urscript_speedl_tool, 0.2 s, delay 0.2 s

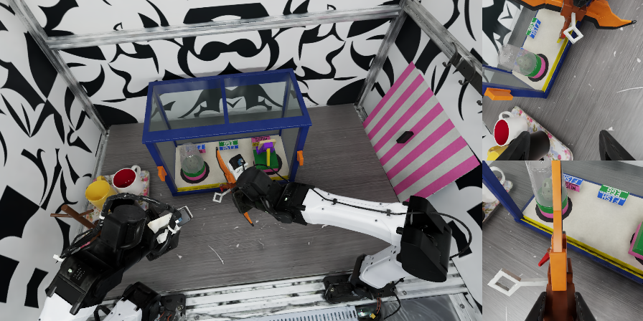R -30 705 369, -49 67 55, 80 9 60, 26. L -202 647 246, 27 70 66, 51 48 -72, 60. Camera 889, -2 83 56, 100 3 0

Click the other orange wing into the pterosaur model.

speedl(in_tool([0.032, -0.004, 0.031, -0.04, 0.78, 1.33]), a=5) # right
rq_move(255) # right
speedl(in_tool([-0.065, -0.162, -0.023, 0.48, -0.04, -1.38]), a=5) # left
rq_move(93) # left
